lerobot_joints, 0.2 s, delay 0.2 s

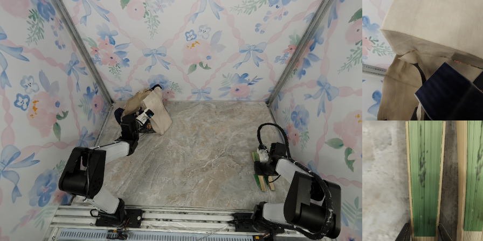R joints -20 80 31 -25 -5 -18, 240 -375 15, 30 -1 -95, -2 -100 1, 27. L joints -8 94 44 36 -20 59, 470 294 181, 95 20 -25, -12 -48 -87, 6. Camera -94 2 850, 62 4 -78, 3 -100 -3
{"right_j1.pos": -19.7, "right_j2.pos": 79.8, "right_j3.pos": 31.4, "right_j4.pos": -24.8, "right_j5.pos": -5.1, "right_j6.pos": -17.7, "right_grip.pos": 30, "left_j1.pos": -7.7, "left_j2.pos": 94.4, "left_j3.pos": 44.1, "left_j4.pos": 35.8, "left_j5.pos": -19.8, "left_j6.pos": 59.1, "left_grip.pos": 6}

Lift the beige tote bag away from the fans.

{"right_j1.pos": -17.8, "right_j2.pos": 70.5, "right_j3.pos": 37.1, "right_j4.pos": -37.9, "right_j5.pos": -7.2, "right_j6.pos": -19.4, "right_grip.pos": 40, "left_j1.pos": -18.8, "left_j2.pos": 88.0, "left_j3.pos": 44.4, "left_j4.pos": 41.2, "left_j5.pos": -36.5, "left_j6.pos": 58.6, "left_grip.pos": 0}
